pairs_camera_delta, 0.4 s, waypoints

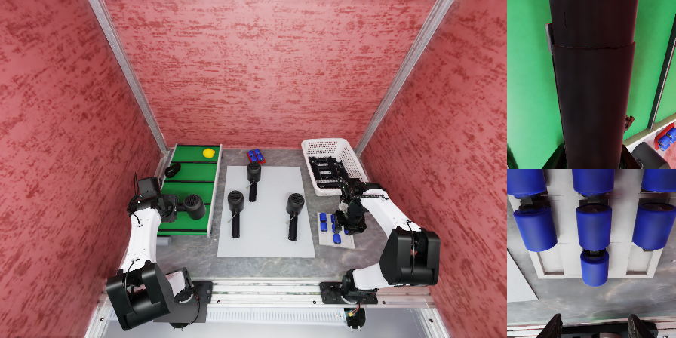R 363 253 825, -3 75 66, 99 11 -8, 45. L -321 158 832, 1 17 99, 1 -99 17, 35. Camera 893, 1 -63 -78

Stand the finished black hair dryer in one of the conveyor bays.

R: position x=+0 y=+0 z=+0 rotation rx=-0.1 ry=-0.1 rz=+0.0 grip=-1 | L: position x=+3 y=+26 z=+28 rotation rx=-1.0 ry=-0.3 rz=-0.1 grip=-35
